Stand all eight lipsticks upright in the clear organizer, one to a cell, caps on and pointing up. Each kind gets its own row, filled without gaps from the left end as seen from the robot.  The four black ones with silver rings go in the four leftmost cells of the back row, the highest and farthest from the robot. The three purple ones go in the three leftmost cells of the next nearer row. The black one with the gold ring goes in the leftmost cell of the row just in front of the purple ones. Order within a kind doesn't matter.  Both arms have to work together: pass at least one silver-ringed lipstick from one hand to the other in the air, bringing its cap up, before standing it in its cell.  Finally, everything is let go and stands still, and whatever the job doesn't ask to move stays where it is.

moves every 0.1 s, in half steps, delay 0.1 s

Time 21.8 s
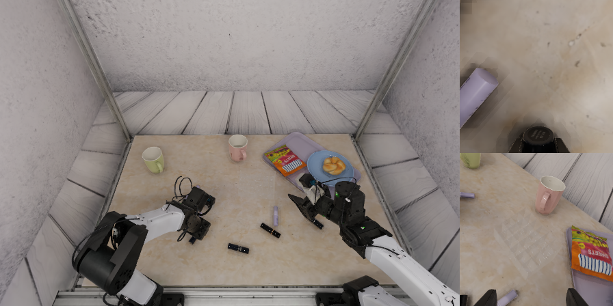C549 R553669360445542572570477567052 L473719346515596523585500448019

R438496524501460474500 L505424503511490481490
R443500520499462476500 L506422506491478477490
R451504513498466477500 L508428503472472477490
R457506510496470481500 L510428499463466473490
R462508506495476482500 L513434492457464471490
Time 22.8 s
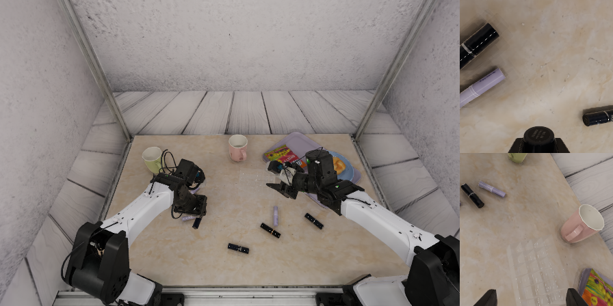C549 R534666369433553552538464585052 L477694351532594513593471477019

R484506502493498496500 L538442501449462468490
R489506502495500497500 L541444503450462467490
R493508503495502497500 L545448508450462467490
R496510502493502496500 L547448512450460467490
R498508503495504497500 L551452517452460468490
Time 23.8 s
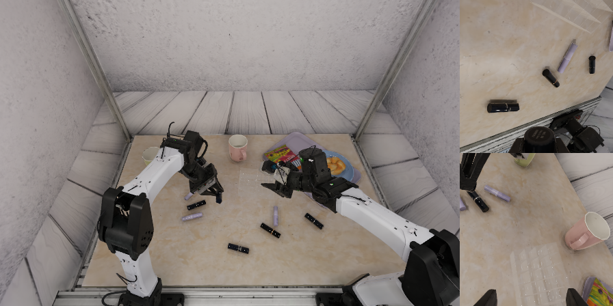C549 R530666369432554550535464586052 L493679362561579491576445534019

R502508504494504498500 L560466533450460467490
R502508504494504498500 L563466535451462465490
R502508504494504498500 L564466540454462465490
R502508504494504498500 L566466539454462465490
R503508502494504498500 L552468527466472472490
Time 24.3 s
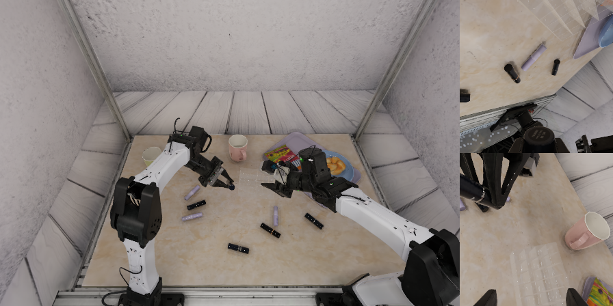C549 R530666370432554550535464586052 L502677370575566489556447564019

R503506499 L547468527468476472490
R503504499 L544470527470478473490
R503504499 L544474527469478475490
L536480519474484478490
L530482513476488482490
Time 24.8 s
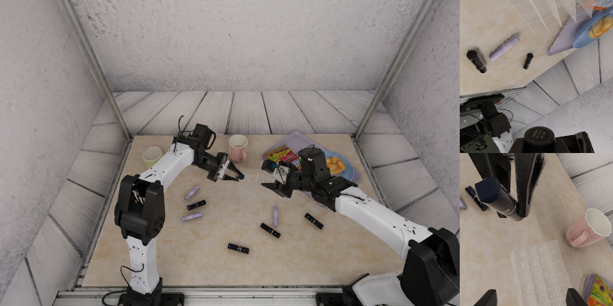C549 R531666370433555550536465586052 L510674375583555493539452579019

L525486509479492484490
L524490507480492487490
L524490507480494487490
L524488507481494485490
L523490506481494485490
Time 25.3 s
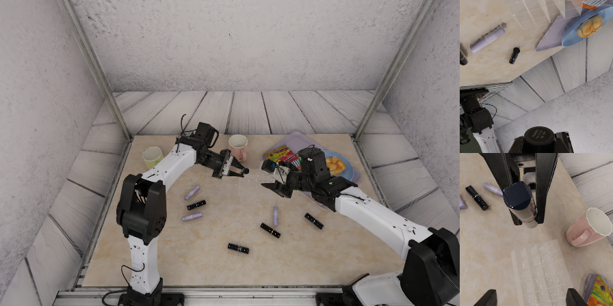C549 R531667370433555550536466587052 L514672377586550495531455584019

L521490504483494486490
L516492501485498490490
L511494498488500492490
L508494496490502493490
L507494497491502492490
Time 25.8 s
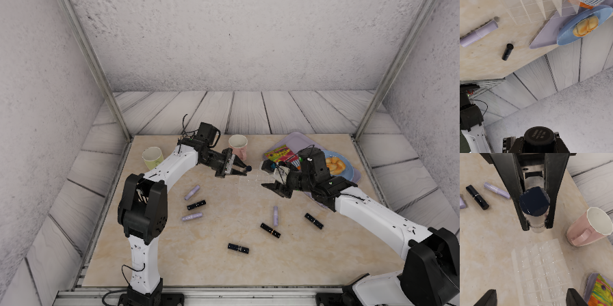C549 R531667370434556550536466587052 L516672379588548496527458587019

L507492497491502492490
L507494497491502492490
L505494496491502492490
L505494496493502493490
L506494494493502493490
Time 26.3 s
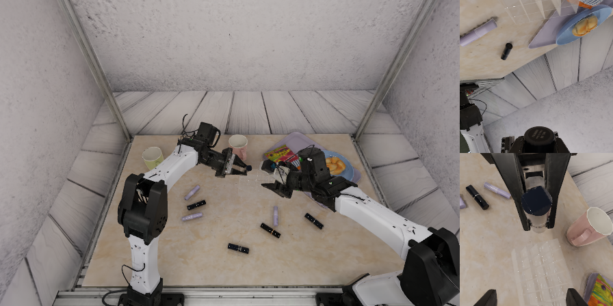C549 R531667370434556550536466587052 L516672379588547496527458587019

L506496494492502494490
L506496494490502493490
L504496493490502493490
L504496493490502493490
L504496493492504494490
L504496493492504494490
L504496493492504494490
L506496494493502493490
L506494494493502493490
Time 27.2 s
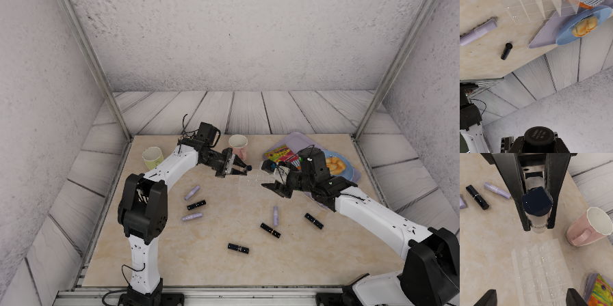C549 R531667370434556550536466587052 L516672379588547496526459587019

L505494496494502494490
L503496495493502496490
L503496495493502496490
L503496495493502496490
L503496495493502496490
L503496495493502496490
L503496495493502496490
L502496497495502497490
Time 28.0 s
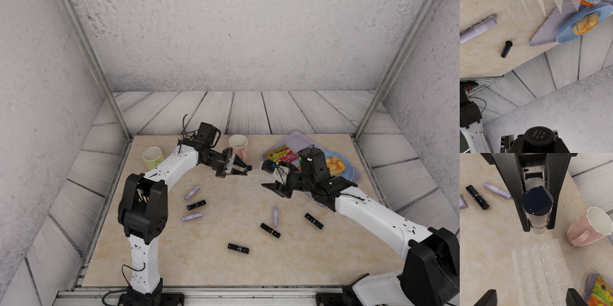C549 R531667370434556550536466587052 L516672378589546495526459587019

L503496499
L502494501
L502492501
L501492503
L501492503
R478490504503500499500 L501484503
R457482510 L499478504504498498490
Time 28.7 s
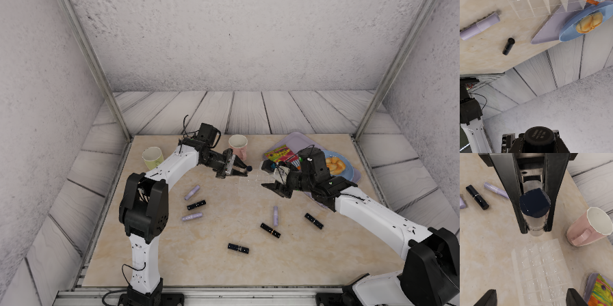C549 R531667370434556550537466587052 L516672378589545493527461588019

R442476515 L499478504
R445480514503500502500 L498484503
R458486513 L498484503
R472494510 L499484502
R473490511 L499484502
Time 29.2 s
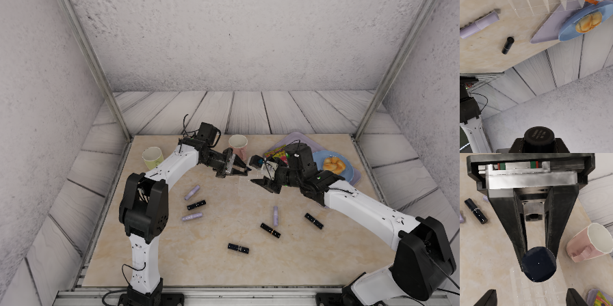C549 R521664372433555550535465587052 L516671378589545493527462588019

R477488509 L498484503
R476488508 L498484503
R478492504 L498484503
R479494506 L499484502
R482496505500500500492 L499484502
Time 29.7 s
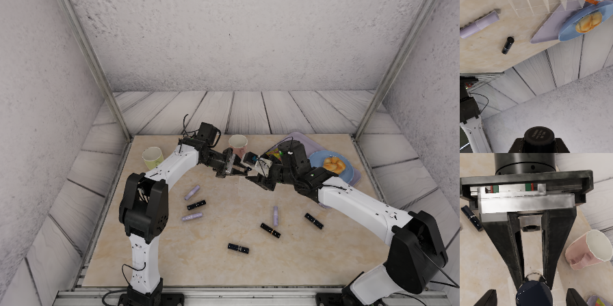C549 R517663374433555550536465586052 L516671378589545493526462589019

R483494503500500500492 L499484502
R487496501500500500479 L499484502
R492498497500500500483 L499484502
R495502497500500500491 L499484502
R495502497 L499484502
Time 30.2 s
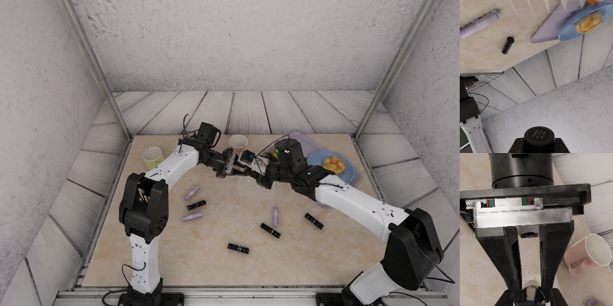C549 R515662375433554551536464586028 L516671378589545493526462589019

R495502497 L499484502
R495502497 L499486502
R496502495500500500472 L500486500
R498504496500500500472 L500486500
R499504494500498500481 L500486500
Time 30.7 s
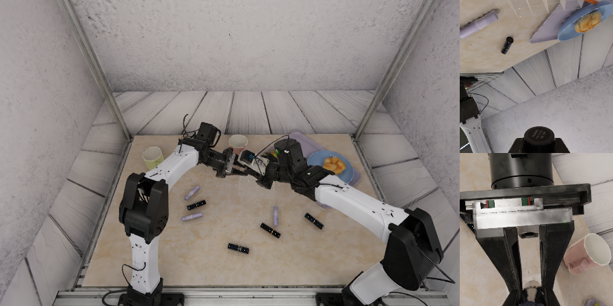C549 R515662375434554552537464586019 L517671378589545493526461588019

R499504494500498500481 L500486500
R499504494500498500481 L500486500
R499504494 L500486500
R499504494 L500486500
R499504494 L499486502
R499504494 L499486502
R499504494 L499486502
R499504494 L500486500
R499502494 L500486500
R499502494 L500486500
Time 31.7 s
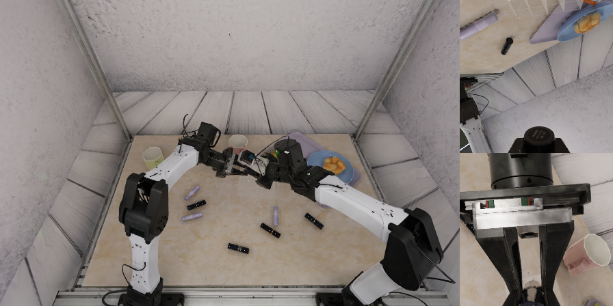C549 R515662375433554552537464585019 L516671378589545494526461588019

R501502496 L500486500
R499502494 L501486498
R499502494 L501486498
R499502494 L501486498
R499502494 L500486500
R499502494 L500486500
R499502494 L500486500
R501502496 L500486500
R501502496 L500486500
R501502496 L500486500
R501502496 L500486500
R501502496 L500486500
R501502496 L500486500
R501502496 L501486498
R501502496 L500486500
R501504496 L500488500
R501504496 L500488500
R501504496 L500488500
R499504497 L501482503506500499520
R499504497 L499478504506500499520
R499504497 L501478503506500499517
R502498504 L499484502
R502498504 L479478503
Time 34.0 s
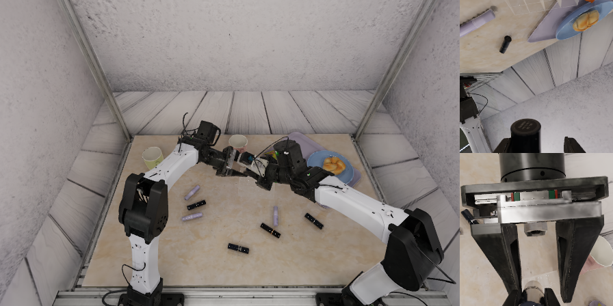C549 R515662374433555551536464586019 L517670379589545494526460588038

R502498504 L457468503
R502498504 L445466504519504503500
R504498505 L440468503534508506500
R506496523488510499490 L443480498547512512500
R506486545478518500490 L451500491548516518500
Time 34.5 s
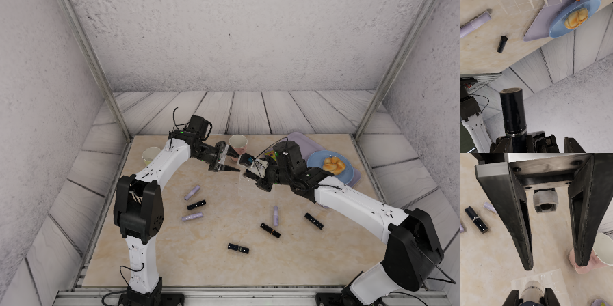C549 R515664373434557549535465587019 L509663380589545498526453584038

R507482565469526499490 L450518493549518523500
R506488574465530498490 L445530497549518528500
R516508573459532497490 L441536499549518530500
R521524569457534496490 L440536496549520530500
R522532565456534495490 L442536493549522530500
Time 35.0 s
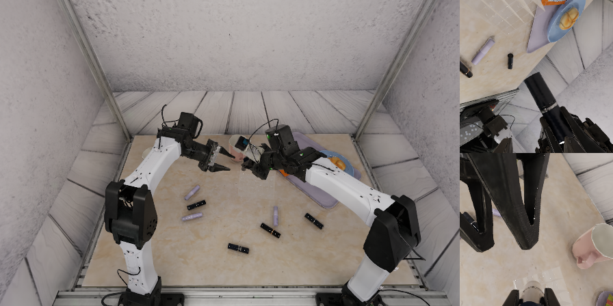C549 R513661382439566544543481588019 L502661379585552504539432563038

R520536561456534495490 L441542492548524532500
R519548565466528497490 L442548490544524534500
R518564570475524498490 L441550492542524535500
R518556555485518497490 L454546493531520530500
R513556552493512500490 L454546493529522529500
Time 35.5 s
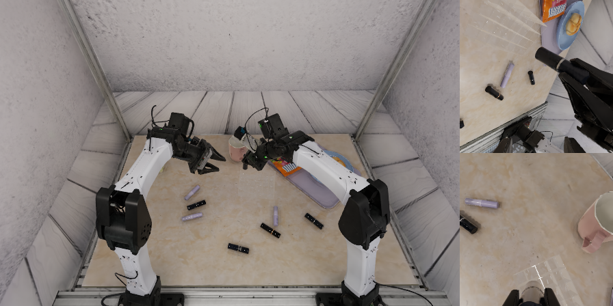C549 R515670391448577536554498584019 L493662379579560510554424536038

R507544550501510503490 L455546492529522529500
R506532549504508505490 L458544491524520528500
R511540548502510504490 L456542490523518527500
R515544546499510502490 L461540491521518526500
R519542544497512501490 L461540491519518525500
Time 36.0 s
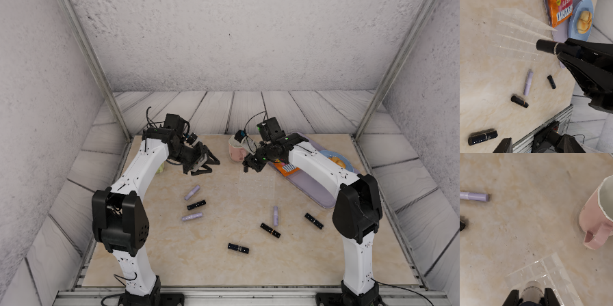C549 R515678395449579534556500583019 L488664378574566513564425516038

R518538541500512500490 L464540493515516524500
R516528537502510501490 L471536493510512521500
R513522535502510501490 L471536493508512520500
R512518537503508502490 L469536492510512521500
R512520537503508502490 L465538491510514521500
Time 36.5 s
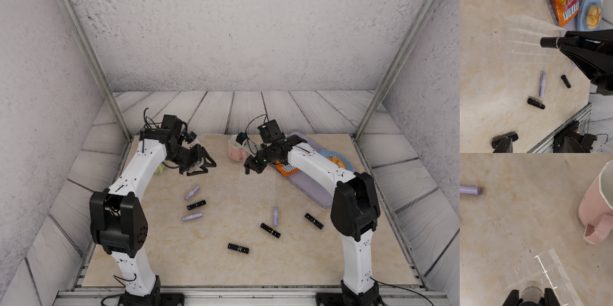C549 R517682396451580533557502582019 L485666378570570514570429503038

R514522536503508502490 L463538490512514522500
R514524533502508501490 L466538490512514522500
R512522532502508501490 L471536490507512519500
R511518531503506502490 L478532490503508514500
R511514531503506502490 L481530492499506512500
